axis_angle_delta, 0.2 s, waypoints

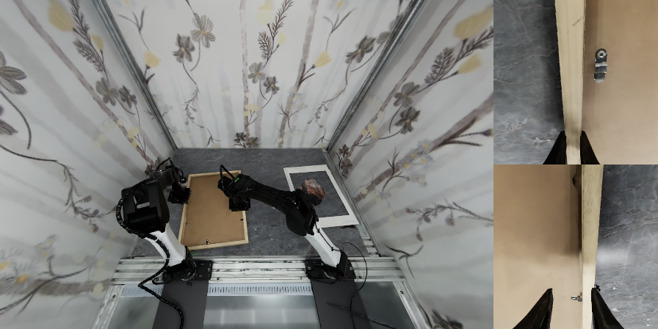R 256 87 53, 0 0 -100, 7 -100 0, 36. L 310 395 26, -3 -5 -100, 10 -99 5, 14. Camera -55 61 802, 63 -1 -77, -1 -100 1

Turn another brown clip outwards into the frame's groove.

right position: 0.0 -0.1 0.1; rotation: 0.92 -0.40 -0.07 0.3; gripper: 3.6
left position: 0.1 1.2 0.8; rotation: 0.70 -0.47 -0.54 2.2; gripper: 0.0
